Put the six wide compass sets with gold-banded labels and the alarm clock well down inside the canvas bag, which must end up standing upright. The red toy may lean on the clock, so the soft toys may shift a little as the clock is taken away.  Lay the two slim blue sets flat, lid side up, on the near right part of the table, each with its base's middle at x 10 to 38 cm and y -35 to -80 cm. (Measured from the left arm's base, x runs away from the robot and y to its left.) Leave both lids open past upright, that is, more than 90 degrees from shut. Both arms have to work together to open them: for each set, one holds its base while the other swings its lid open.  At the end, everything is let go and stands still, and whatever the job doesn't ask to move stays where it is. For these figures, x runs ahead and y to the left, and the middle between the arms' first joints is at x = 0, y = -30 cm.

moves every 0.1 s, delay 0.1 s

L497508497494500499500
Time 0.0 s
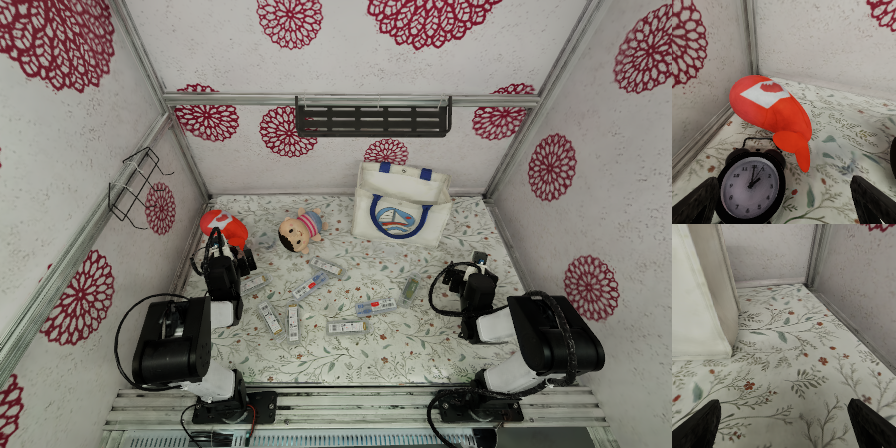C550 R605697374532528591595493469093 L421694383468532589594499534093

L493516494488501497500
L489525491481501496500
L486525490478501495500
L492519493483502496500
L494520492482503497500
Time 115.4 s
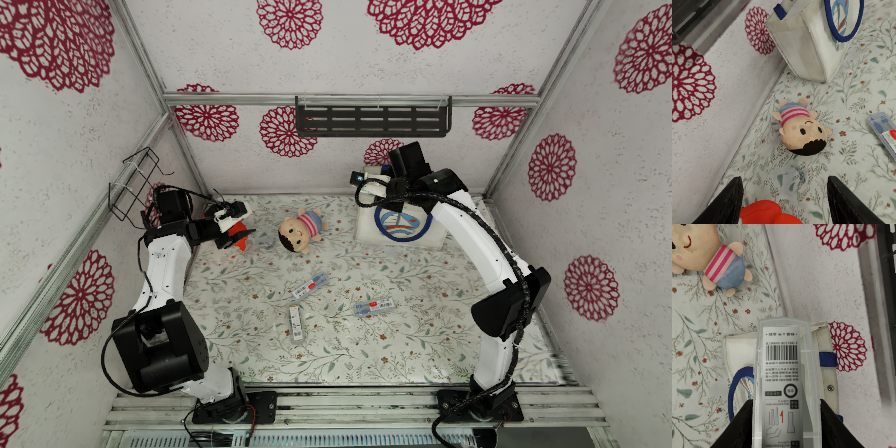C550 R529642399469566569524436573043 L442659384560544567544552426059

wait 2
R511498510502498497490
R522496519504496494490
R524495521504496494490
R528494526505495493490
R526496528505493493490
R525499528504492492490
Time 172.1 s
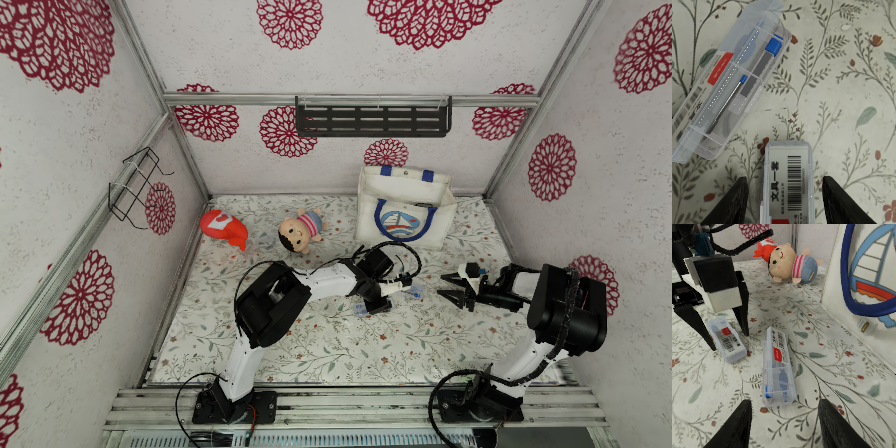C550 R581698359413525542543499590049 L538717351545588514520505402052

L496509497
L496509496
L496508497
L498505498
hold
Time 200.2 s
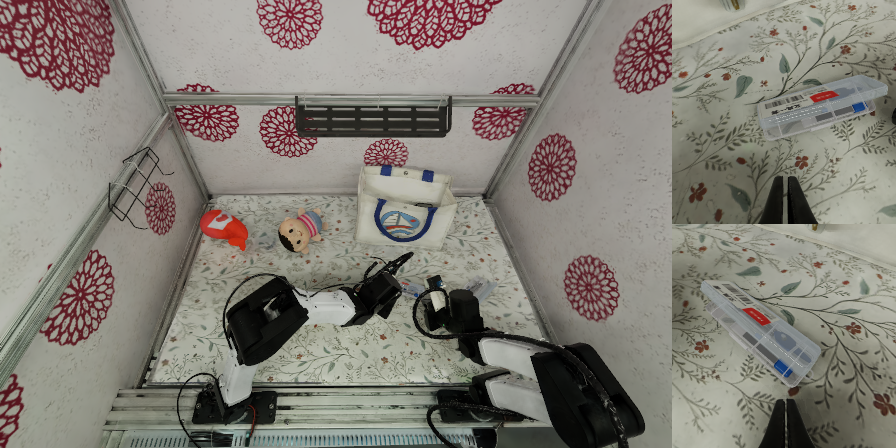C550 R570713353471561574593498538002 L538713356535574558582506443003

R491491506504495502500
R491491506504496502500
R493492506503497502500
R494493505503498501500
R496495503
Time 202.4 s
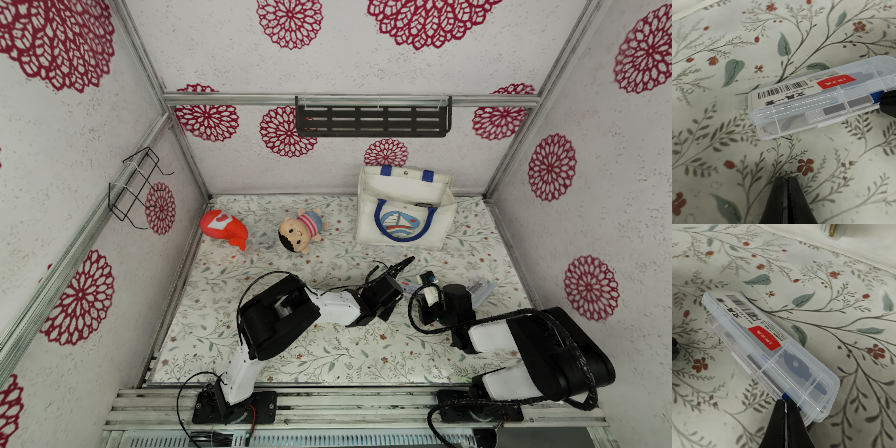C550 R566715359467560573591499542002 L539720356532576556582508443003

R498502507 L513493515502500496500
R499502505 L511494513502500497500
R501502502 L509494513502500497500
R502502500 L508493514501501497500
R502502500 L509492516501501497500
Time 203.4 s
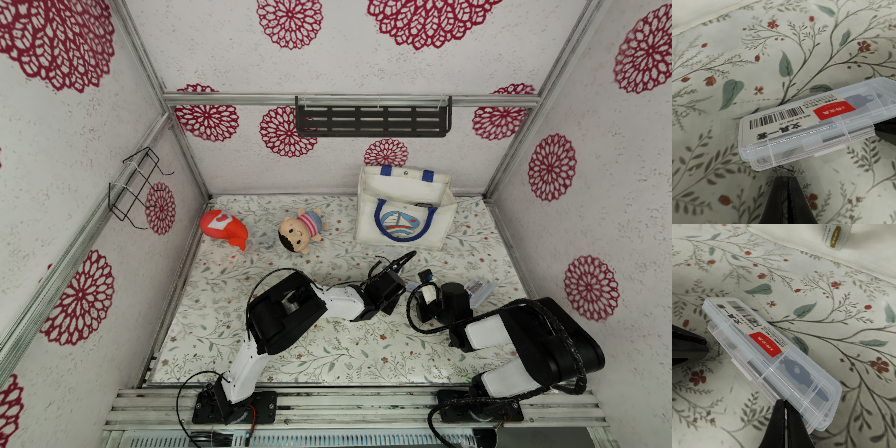C550 R565715361466557574590498543002 L543721361533575558583506444003

R502502499 L506492506
R502502499 L506492506
R502502499 L506493506
R502502499 L504495505
R501502499 L502498503
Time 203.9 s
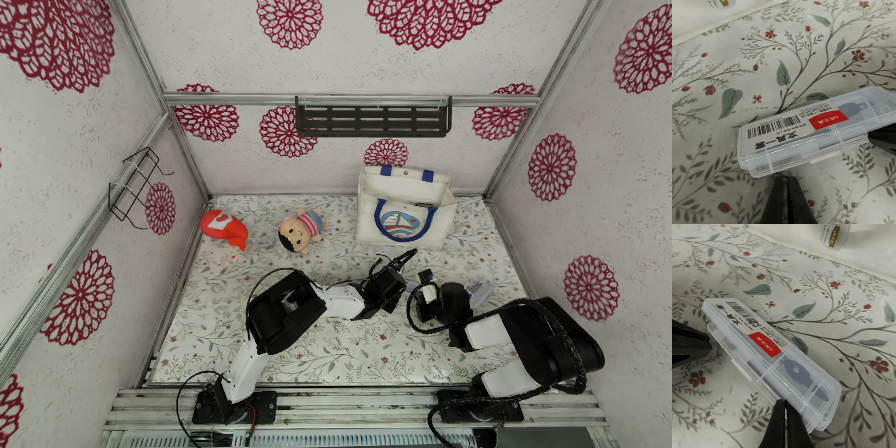C550 R565715361466557575591499542002 L544719363535573558582506443003

R501502499
R501502499
R501502499
R501502499
R501502499
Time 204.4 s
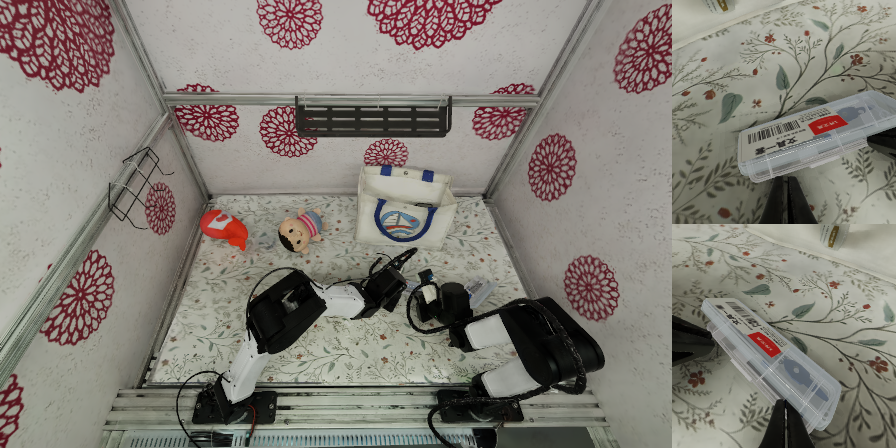C550 R565715361466557575591499542002 L544719363536573558582505443003

R501502499
R500502499 L500500504
R500501499 L501500507
R500498499 L502499510
R500495499 L501499510
R500494501 L501496507
R500493503 L499495504
R499493507 L498497501498500503500
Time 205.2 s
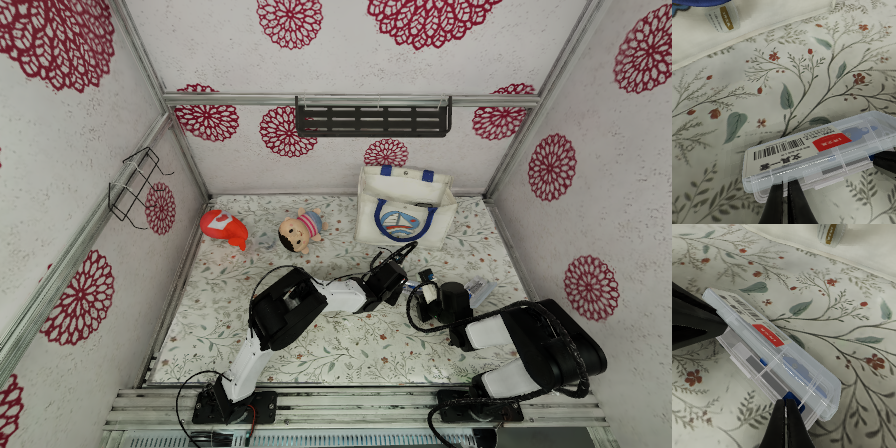C550 R565715361468559574591498541002 L546717368537572559582505444003

R499493509 L497501499498500503500
R498492507 L496503497498500503500
R498493506502498501500 L496504497498500502500
R497495505502498501500 L496504497
R497497504503498501500 L496503497
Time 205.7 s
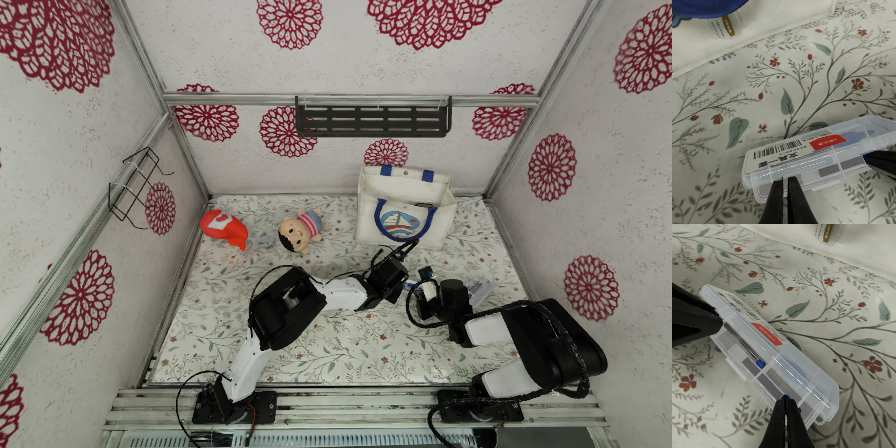C550 R566715362469560573591498541002 L546715368536572559582505443003

R497499504503498501500 L497503498
R497500503502498502500 L497502498
R498500501502498501500 L498501499
R498500499
R498501498
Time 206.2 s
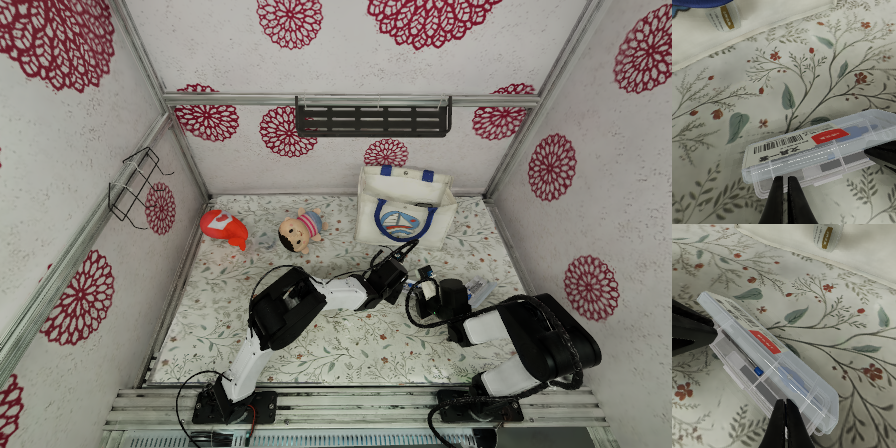C550 R565715364468558575591498540002 L546716368535574558582505443003

R498501498
R499501498 L501499504
R499501497 L503498509
R499501497 L505497514
R499501497 L507498518
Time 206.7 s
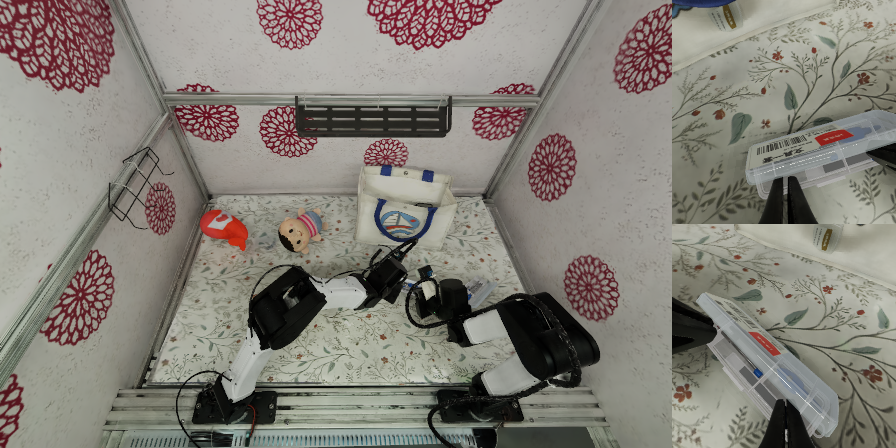C550 R565715364468558575591498541002 L545716369535574558582505444003

R499501498 L507501516
R499501498 L505504513
R499501498 L505505510
L505505509
L505504509
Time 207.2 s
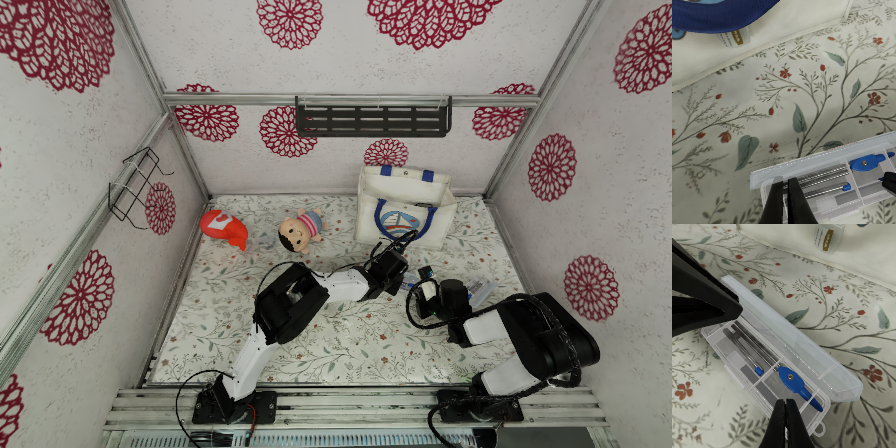C550 R565715364467557575591498541002 L547716374535574558583505444003

L505504509
L505504509
L504502506
L503502504
L503501502
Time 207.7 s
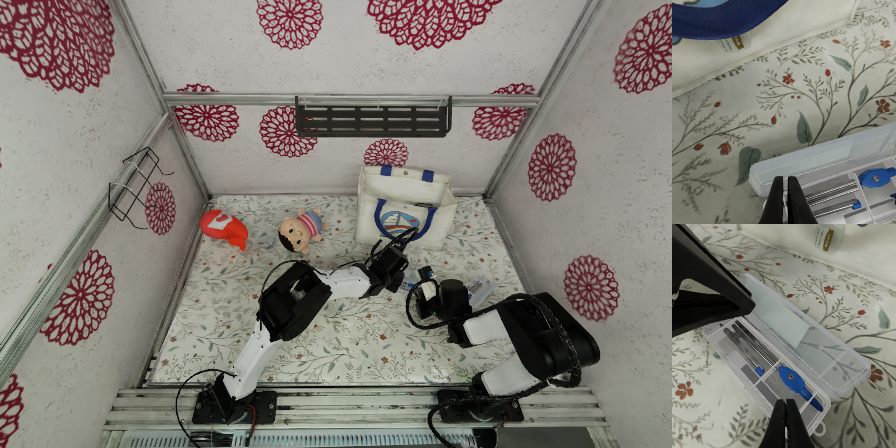C550 R565715364467557575591498541002 L548717377535574558583505444003

L503501502
L503501502
L503501502
L503500502
hold
hold
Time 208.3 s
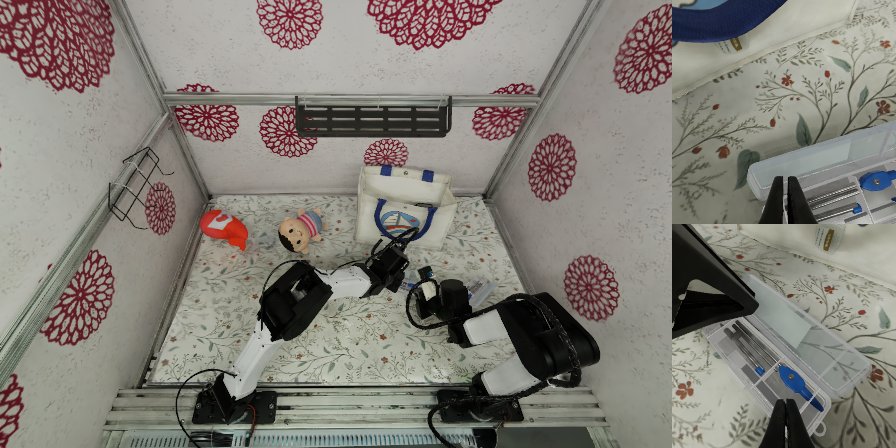C550 R565715364467557575591498541002 L548717378535574558582505444003

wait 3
L496494489
L492488478
R501485498499500500540 L485478468500500500540
R501469497499500500540 L481461464501500499540
R503452494500500500530 L482446465503500497529
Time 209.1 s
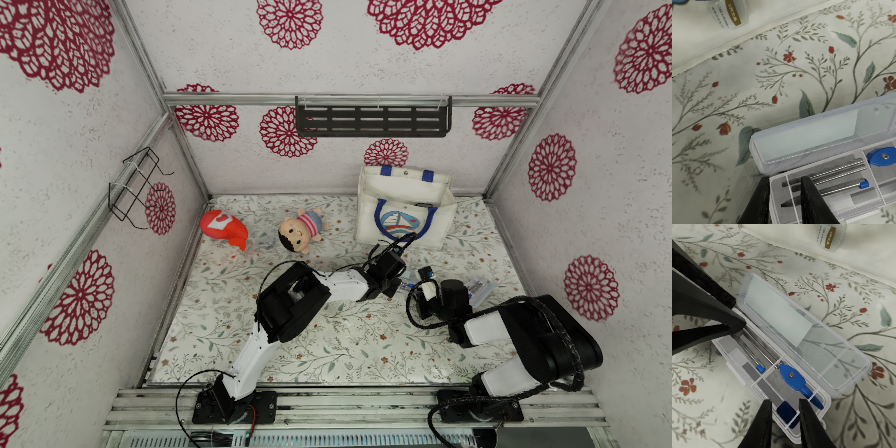C550 R565715362467559574591499542030 L544719372533576556581507442032

R505440497503501501509 L480444468503498497509
R507442497502501500505 L476450470502497498505
R509450494 L472457469501497499500
R507470496 L475470474500497500500
R505482500 L481479481500497500500
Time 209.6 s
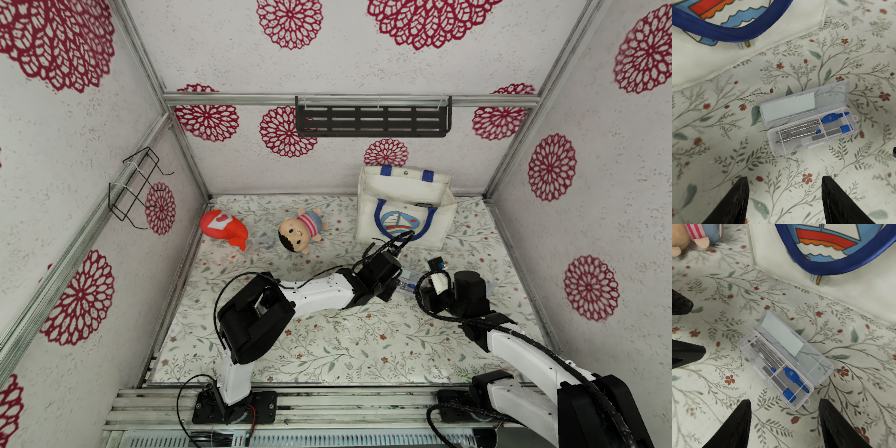C550 R566695358465557574590499543049 L538700361537574557581505441051

R503490504 L487487487500497500500
R502486509504501500500 L488492488
R501480514507502500500 L488491488
R501478516509502500500 L489486489
R500479515508501500500 L491484490502498499500
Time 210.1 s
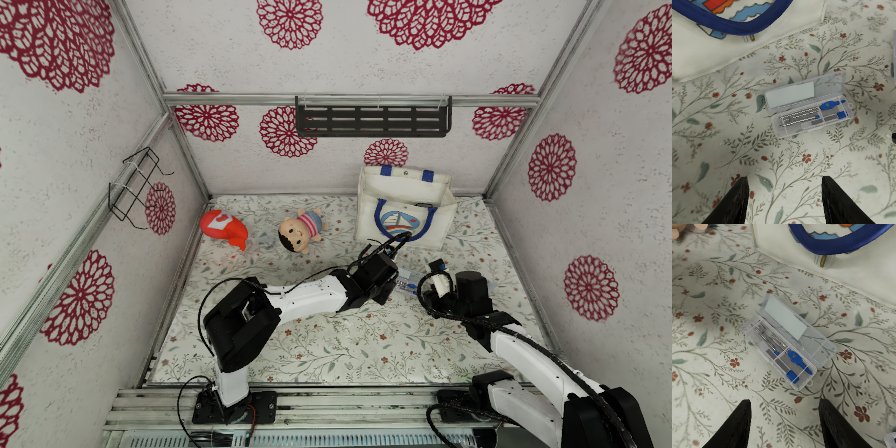C550 R567697355466563570590501543049 L535697358535575556581506441051

R501484512507501500500 L492486492502498499500
R502489509505502500500 L493490493502498499500
R502494505504502500500 L493492494501497499500
R501497503 L494493494501497499500
R500498502 L494492494502498499500
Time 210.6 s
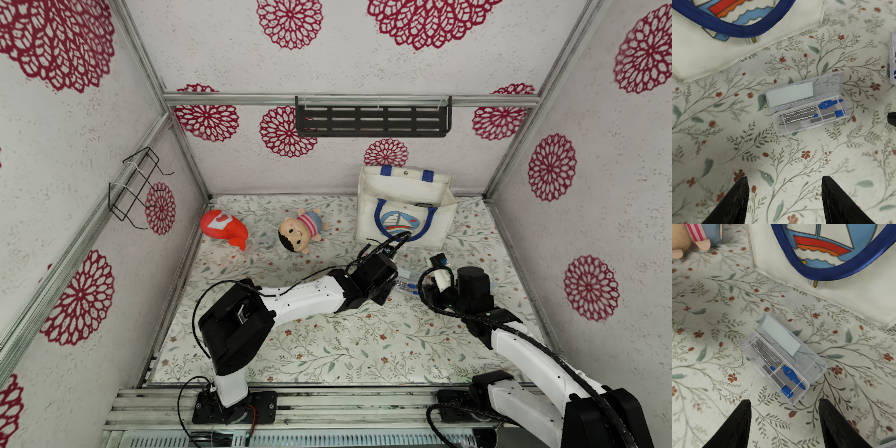C550 R567692358466558574591499542049 L534695357535575556581506442051

L495491495502498499500
R499501499 L496491496
R499502498 L498493499
R499502498 L498498500
R500502498 L499502499
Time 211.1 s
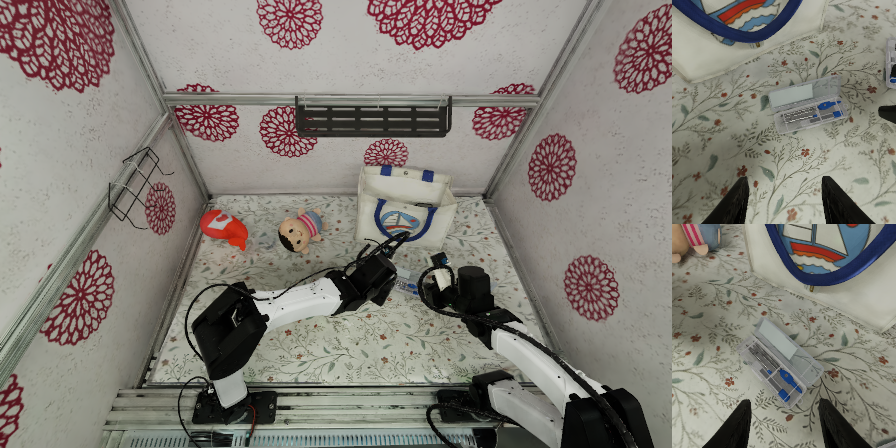C550 R567691359467557575591498542049 L533693356535573558582506443051

R500502498 L500503499
R500502498 L500502499
R500502498
R500502498
R500502498
R500502498
R500502499
R500503499
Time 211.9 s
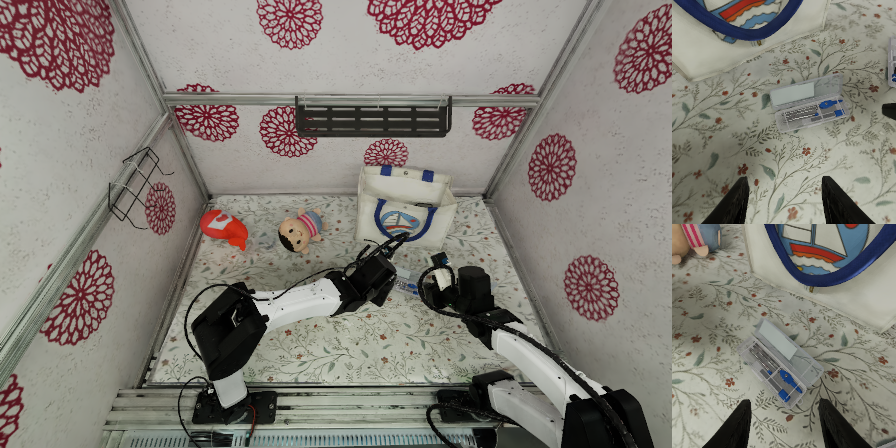C550 R567691359467557575591498541049 L532693356535574558582506443051

R501503499
R500502499
hold
hold
hold
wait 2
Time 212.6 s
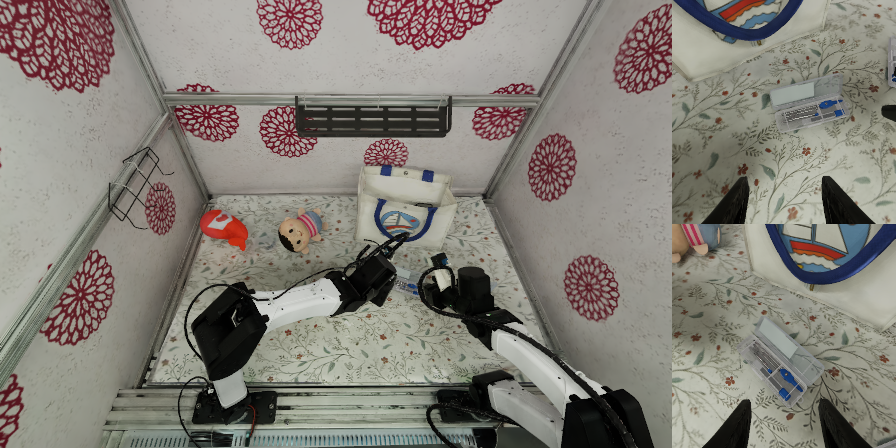C550 R568692359467557575591498541049 L532693356535574558582506443051

hold
hold
hold
hold
hold
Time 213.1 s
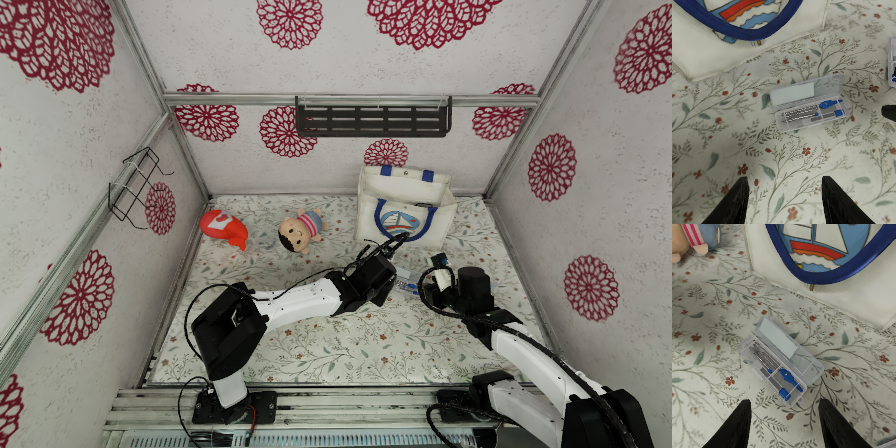C550 R568692359467557575591498541049 L532693356535574558582506443051

done
